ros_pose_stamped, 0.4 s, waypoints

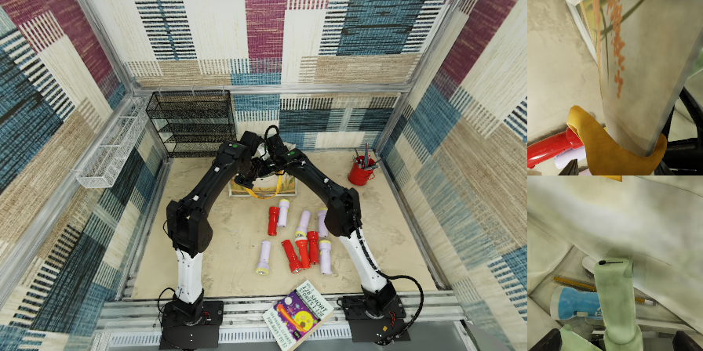R 533 51 151, 57 38 -73, 56 -83 0, 79. L 421 97 196, 33 -16 -93, 84 -40 36, 55. Camera -117 58 880, 63 -1 -78, -3 -100 -2
right_pose: {position: {x: 0.5331, y: 0.0513, z: 0.1508}, orientation: {x: -0.890, y: -0.272, z: -0.351, w: 0.107}}
right_gripper: {position: 0.0793}
left_pose: {position: {x: 0.4212, y: 0.0969, z: 0.1959}, orientation: {x: 0.831, y: 0.525, z: 0.097, w: 0.157}}
left_gripper: {position: 0.0548}

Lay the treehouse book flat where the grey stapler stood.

right_pose: {position: {x: 0.5119, y: 0.0294, z: 0.2598}, orientation: {x: -0.860, y: -0.257, z: -0.422, w: 0.127}}
right_gripper: {position: 0.0800}
left_pose: {position: {x: 0.4214, y: 0.0973, z: 0.1967}, orientation: {x: 0.831, y: 0.525, z: 0.097, w: 0.157}}
